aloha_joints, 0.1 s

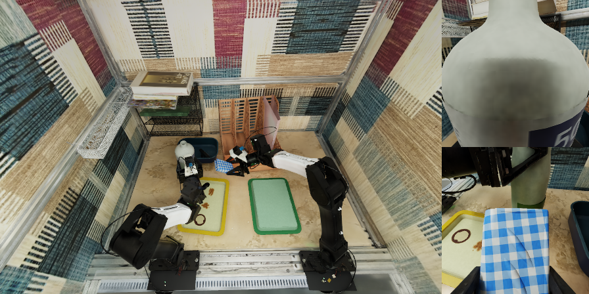R joints 31 119 85 -7 -62 -38, 354 82 159, -16 94 -30, 99 16 0, 59. L joints -28 75 19 66 -48 11, 346 268 228, 93 36 9, 37 -93 -8, 66. Camera -160 91 882, 66 3 -75, 1 -100 -3
[-0.482, 1.302, 0.327, 1.145, -0.837, 0.201, 0.72, 0.548, 2.069, 1.491, -0.122, -1.084, -0.659, 0.65]

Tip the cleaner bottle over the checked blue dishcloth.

[-0.370, 1.379, 0.328, 1.186, -0.802, 0.169, 0.28, 0.544, 2.065, 1.490, -0.143, -1.083, -0.670, 0.20]
